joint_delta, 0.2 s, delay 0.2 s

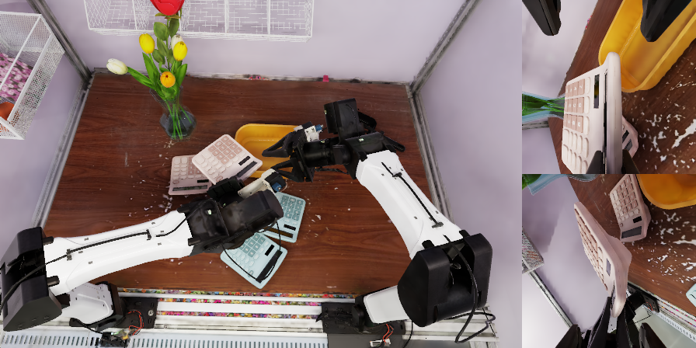R joints 16 91 73 -40 -54 59, 317 -64 219, 7 88 -47, -41 -41 -82, 46. L joints -66 92 73 -41 -50 9, 273 18 190, 82 3 -58, -50 -47 -73, 14. Camera -19 -35 840, 44 -1 -90, 2 -100 2

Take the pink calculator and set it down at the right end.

R531516453613511564501 L500500500500500500486
